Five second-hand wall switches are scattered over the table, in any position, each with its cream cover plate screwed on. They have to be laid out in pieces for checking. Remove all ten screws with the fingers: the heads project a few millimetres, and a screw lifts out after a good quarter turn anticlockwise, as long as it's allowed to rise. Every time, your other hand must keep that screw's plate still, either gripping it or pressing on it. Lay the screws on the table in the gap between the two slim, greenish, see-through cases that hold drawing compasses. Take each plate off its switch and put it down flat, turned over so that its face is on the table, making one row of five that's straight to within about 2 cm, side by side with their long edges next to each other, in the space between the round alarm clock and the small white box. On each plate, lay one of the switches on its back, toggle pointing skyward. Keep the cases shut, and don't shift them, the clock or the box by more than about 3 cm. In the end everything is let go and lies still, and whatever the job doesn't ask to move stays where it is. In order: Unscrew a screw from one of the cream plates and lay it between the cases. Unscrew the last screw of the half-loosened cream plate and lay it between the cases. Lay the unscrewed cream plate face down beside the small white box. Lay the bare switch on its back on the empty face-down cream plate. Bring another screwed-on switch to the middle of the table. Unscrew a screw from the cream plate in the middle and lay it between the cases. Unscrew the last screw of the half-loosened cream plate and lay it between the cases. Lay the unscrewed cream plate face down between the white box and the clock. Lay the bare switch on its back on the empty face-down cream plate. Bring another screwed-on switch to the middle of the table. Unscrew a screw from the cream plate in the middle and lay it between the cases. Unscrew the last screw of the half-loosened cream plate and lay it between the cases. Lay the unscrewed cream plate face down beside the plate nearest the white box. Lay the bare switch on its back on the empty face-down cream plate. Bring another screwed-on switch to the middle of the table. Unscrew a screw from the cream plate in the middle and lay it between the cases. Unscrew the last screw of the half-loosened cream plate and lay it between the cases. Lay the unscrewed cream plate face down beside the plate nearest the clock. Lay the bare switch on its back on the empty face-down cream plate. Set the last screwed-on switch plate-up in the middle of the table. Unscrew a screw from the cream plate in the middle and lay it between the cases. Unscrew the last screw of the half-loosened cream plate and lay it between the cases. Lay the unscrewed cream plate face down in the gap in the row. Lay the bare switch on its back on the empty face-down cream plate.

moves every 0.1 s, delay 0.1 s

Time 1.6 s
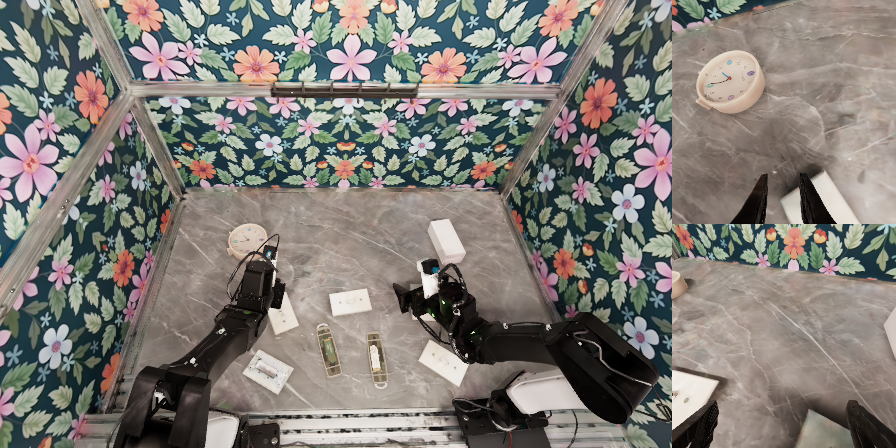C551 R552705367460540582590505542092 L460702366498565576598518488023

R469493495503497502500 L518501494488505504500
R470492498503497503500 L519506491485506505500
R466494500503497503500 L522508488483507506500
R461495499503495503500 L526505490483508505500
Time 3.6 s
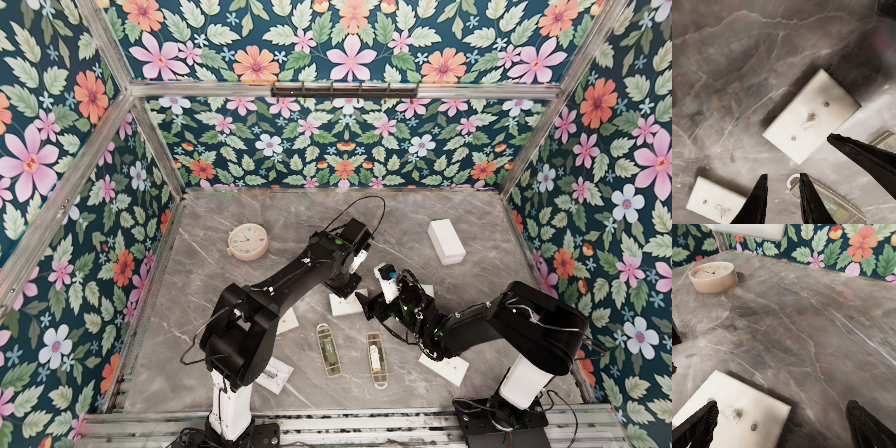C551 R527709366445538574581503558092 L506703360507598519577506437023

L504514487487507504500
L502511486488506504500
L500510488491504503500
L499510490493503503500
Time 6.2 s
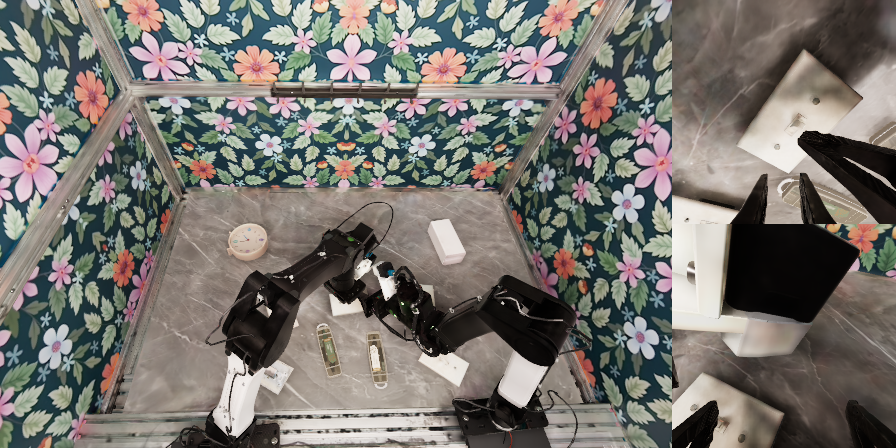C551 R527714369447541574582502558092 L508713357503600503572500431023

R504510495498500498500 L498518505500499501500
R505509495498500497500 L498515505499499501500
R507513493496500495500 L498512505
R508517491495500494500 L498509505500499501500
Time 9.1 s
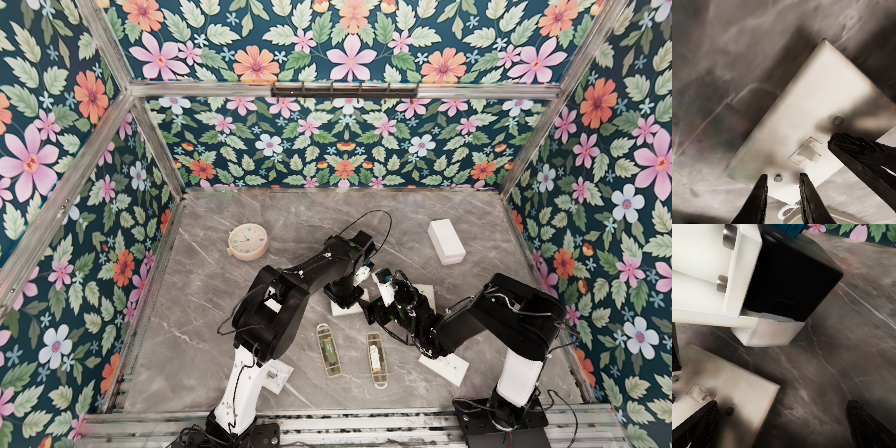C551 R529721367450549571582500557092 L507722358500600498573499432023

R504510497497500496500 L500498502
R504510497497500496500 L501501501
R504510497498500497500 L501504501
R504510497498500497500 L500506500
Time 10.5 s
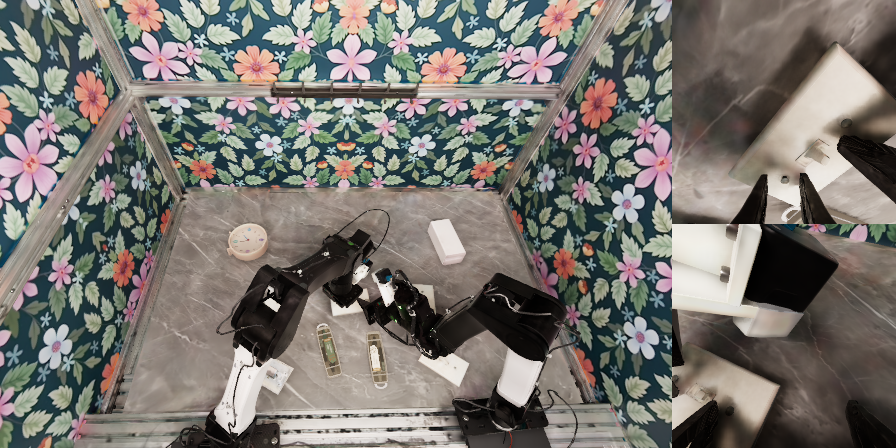C551 R529721367450549571582500557092 L507722359500600499573500432019

R504510497498500497500 L499506497500501500486
R503510496498500496500 L499506497500501501494
R503510497498500496500 L498504497
R504510497498500497500 L498501497
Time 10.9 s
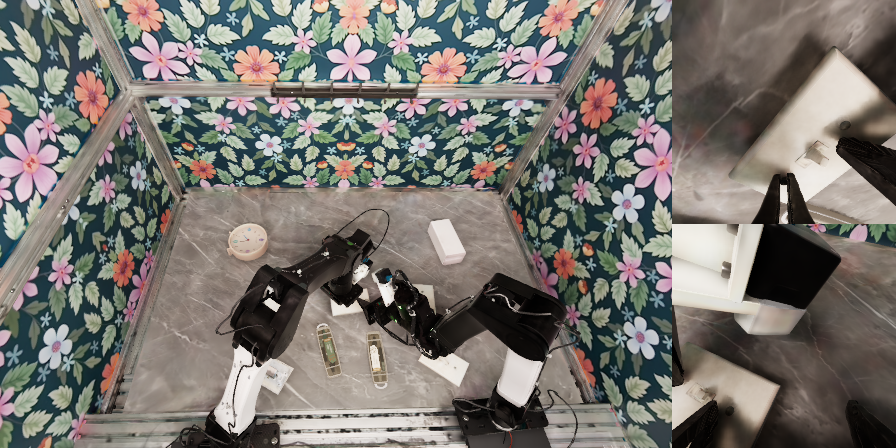C551 R529721367450549571582500557092 L507722359501600500573499432005

R504510497498500497500 L498501497499479501500
R504510497498500496500 L498500497499456501496
R504510497498500496500 L499500498500437501496
R504510497498500497500 L499499498500427501496
R504510497498500497500 L499499498500422501496
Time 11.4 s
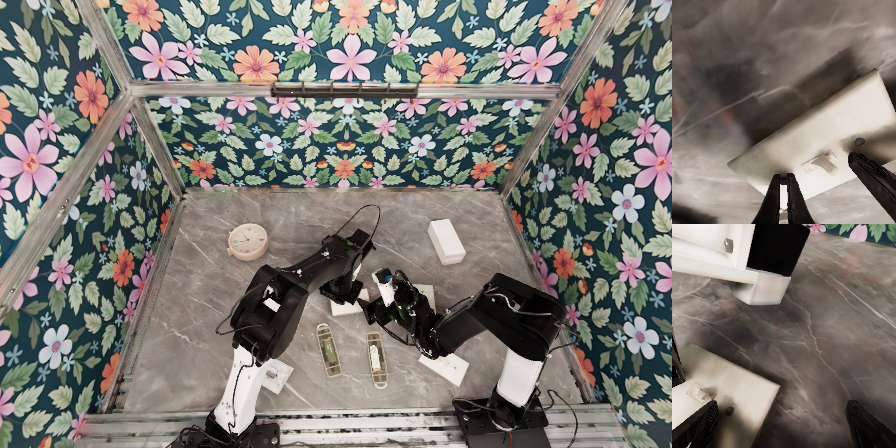C551 R529721367450549571582500557092 L507722359501600500593499463005

R504510497498500497500 L499499498500420501496
R504510497498500496500 L499498498500418501496
R504510497498500497500 L499498498500417501496
R504510497498500497500 L499498498500417501496
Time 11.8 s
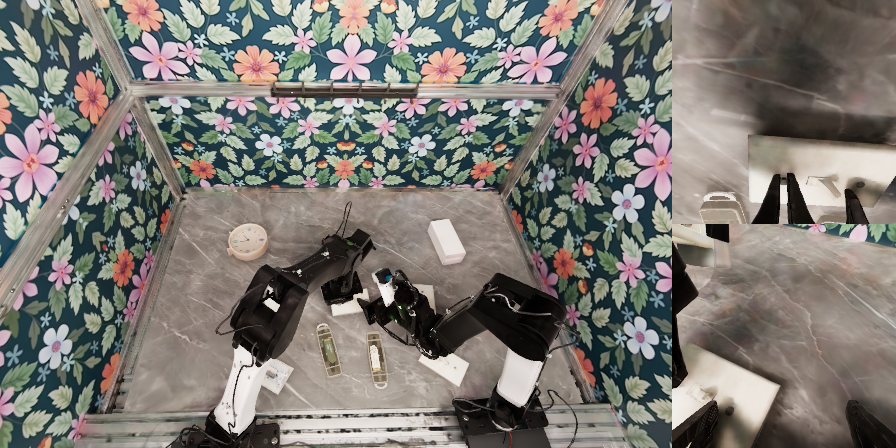C551 R530721367450549571582500557092 L507722359501600500593499537005

R504510497498500497500 L499498498500417501496
R504510497498500497500 L499498498500439501496
R503510497498500496500 L499498498500462501496
R504510497498500496500 L499494498500480501496
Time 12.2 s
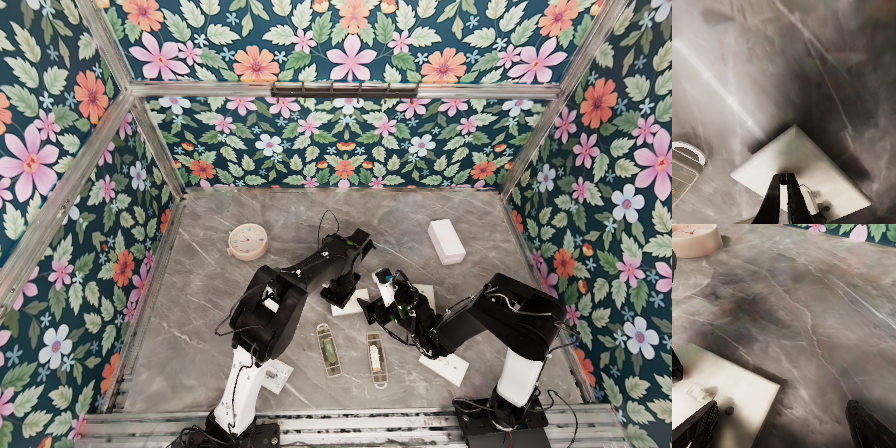C551 R530721367450549571582500557092 L507721358501600500549500587005

R504510497498500497500 L499490499500489501496
R503510497498500497500 L500485499500494501496
R503510497498500496500 L500479499500496501496
R504510497498500497500 L500477500
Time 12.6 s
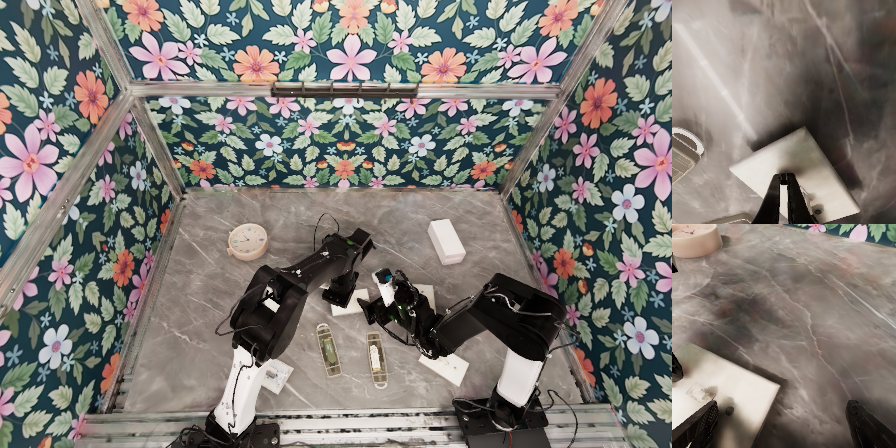C551 R530721367450549571582500557092 L507721358500600499538500592005

R504510497498500497500 L500476500
R503510497498500496500 L500480499
R503510497498500496500 L500483499
R501504499499500499500 L500485499
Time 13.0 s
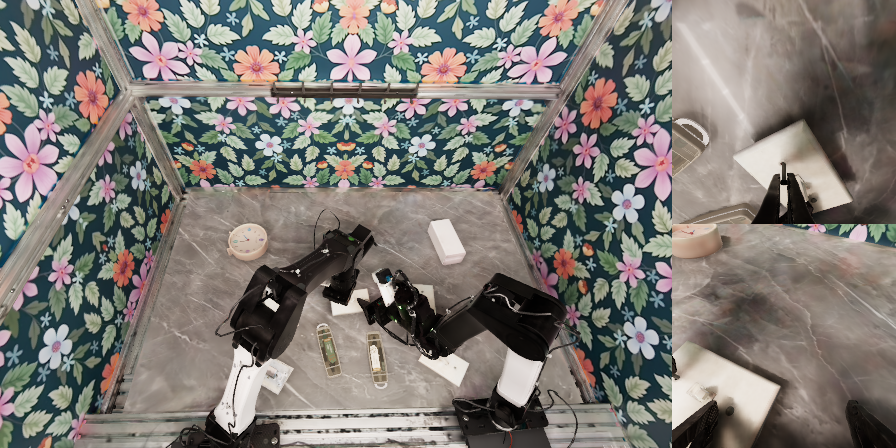C551 R530721367450549571582500557092 L507718359500600499538501593005

R500500500501500500500 L500485499
R498497502502500501500 L500486499
R497494502503500502500 L499486499
R496492503503500503500 L499487499
R496490504504500504500 L499489498
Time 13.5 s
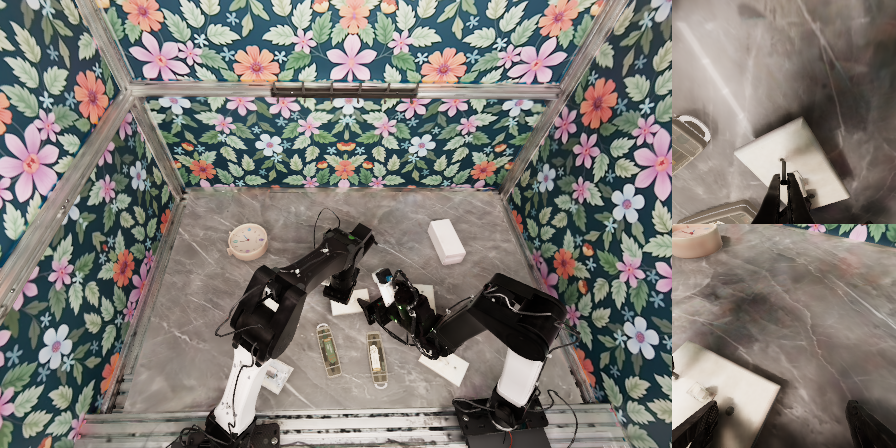C551 R530721367450549571582500557092 L507717359500600499537501593005

R494488505505500505500 L499491498
R493485506506500506500 L500492499
R493485506506500506500 L501492500
R493485506506500506500 L501494500
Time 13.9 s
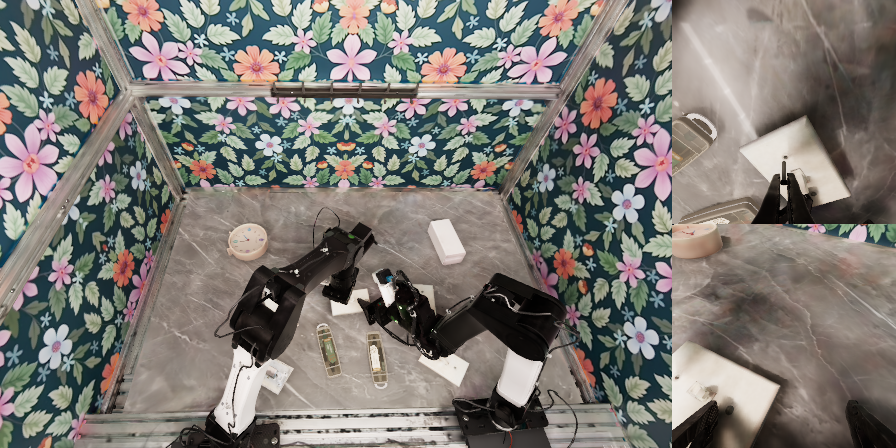C551 R530721367450548572582500557092 L507715358499600499536501593005

R493485506506500506500 L501497500
R493485506505500505500
R493485506505500505500
R493485506505500505500
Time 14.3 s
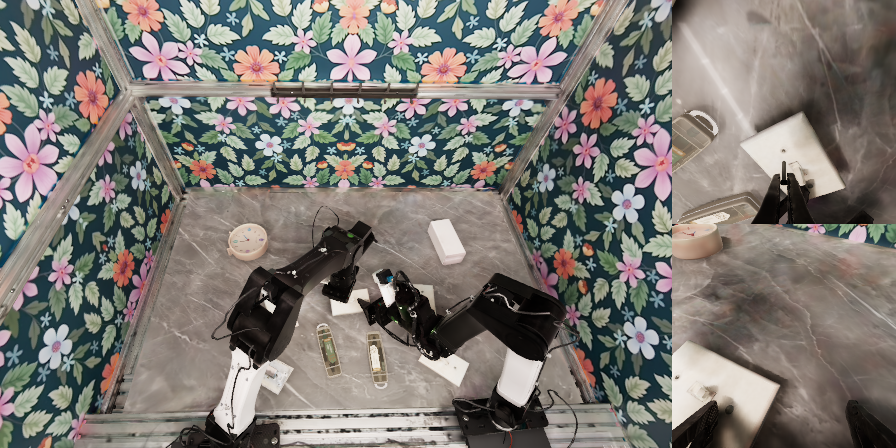C551 R530721367449548572582500557092 L507714359500600500536500593005

R493485506505500505500 L500502500
R493486506505500505500
R493486506505500505500
R494486506505500505500
R494487505504500505500
R495488505503500504500
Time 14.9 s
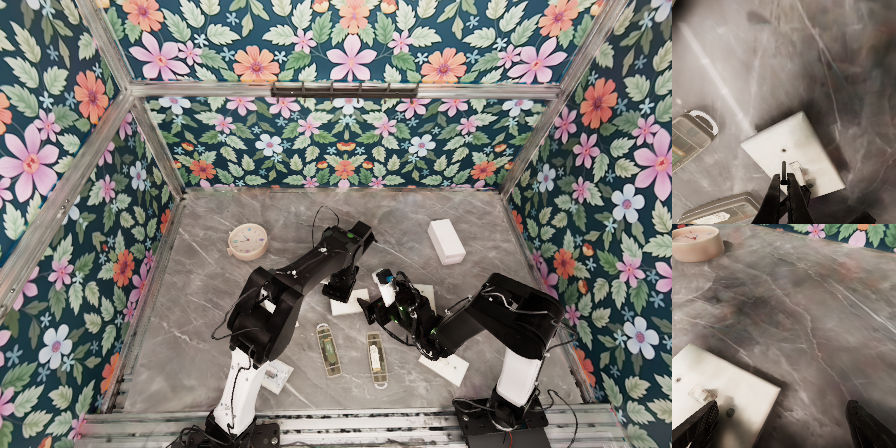C551 R529720367449546572582500558092 L507714359500600500536500593005

R496491503502500503500
R497494502
R498495502
R499497501
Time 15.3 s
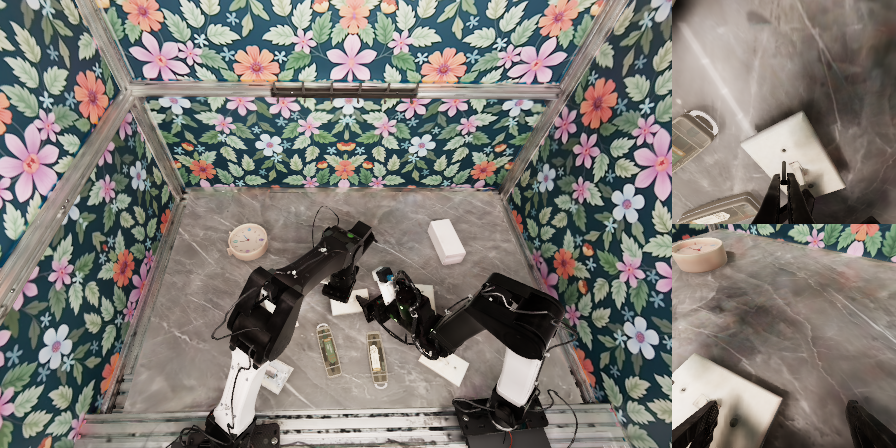C551 R528718368448543573582501558092 L507714359500600500536500593005

R499498501
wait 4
L501495496503507503496
L502489491506514505496
L504483483509519507496
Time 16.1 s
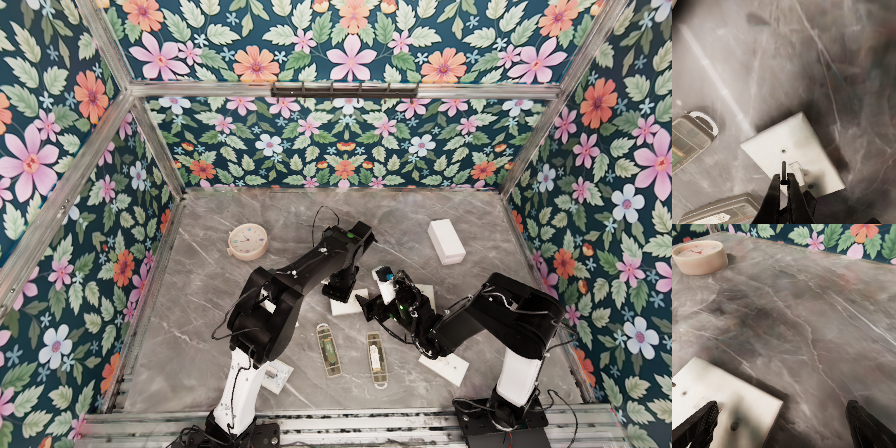C551 R528717368447543574582501558092 L507714358498600501539500592005

L505477477511522508496
L506475475513523508496
L505479475514522508496
L504486475513522508496
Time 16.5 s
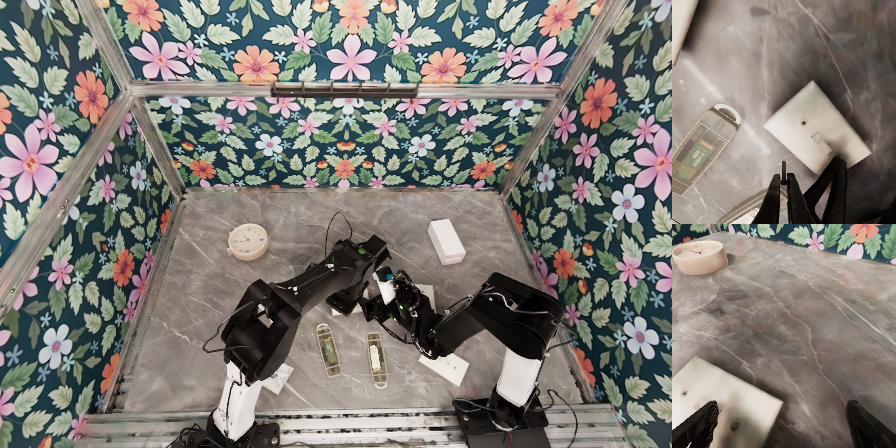C551 R528717368447543574582501558092 L509709350492599510557496582005

L504491475513522508496
L506494476513522508496
L507495477514522508496
L508497478515521508496
